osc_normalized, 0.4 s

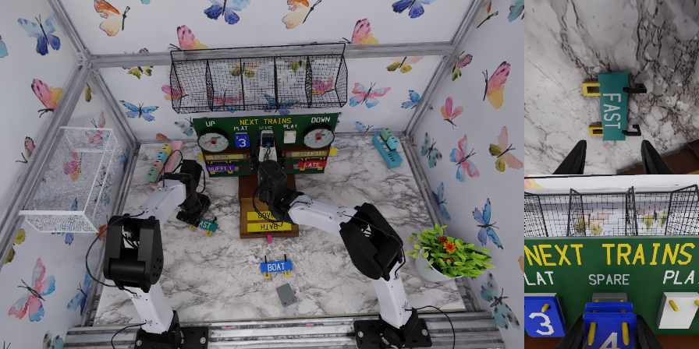R 501 19 260, 100 0 0, 0 -100 -2, 43. L 355 249 64, 8 -4 -100, 91 -41 9, 47. Camera -89 36 945, 57 0 -82, -3 -100 -2

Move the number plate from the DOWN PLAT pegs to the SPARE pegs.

[-0.002, -0.001, -0.004, -0.005, 0.004, -0.004, -0.21, 0.000, 0.000, 0.000, 0.000, 0.000, 0.000, -0.02]
